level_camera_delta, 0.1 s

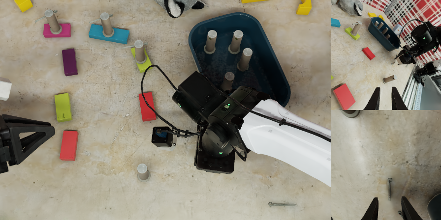R 81 807 216, -9 100 2, 12 0 99, 31. L -209 686 227, 87 32 37, 49 -64 -59, 15. Camera 853, 0 93 36, 100 0 0

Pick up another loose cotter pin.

R499502500500500501499 L500500500500500500499
